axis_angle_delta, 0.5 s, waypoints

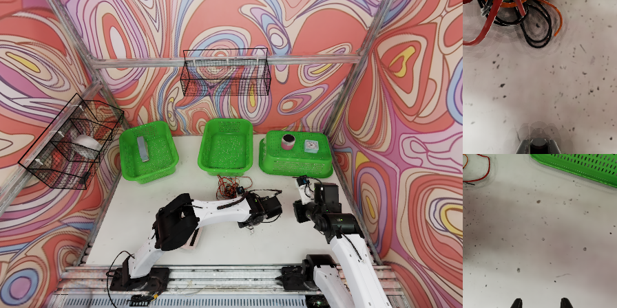R 220 -282 147, 62 15 -77, 25 -97 1, 27. L 233 -86 28, 42 11 -90, 33 -94 4, 12. Camera -122 -52 853, 65 3 -76, 0 -100 -3

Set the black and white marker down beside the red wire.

right position: 0.0 0.0 0.0; rotation: -0.34 0.74 0.57 0.1; gripper: 2.6
left position: -0.4 1.0 -1.0; rotation: 0.91 0.41 0.03 3.4; gripper: 0.8
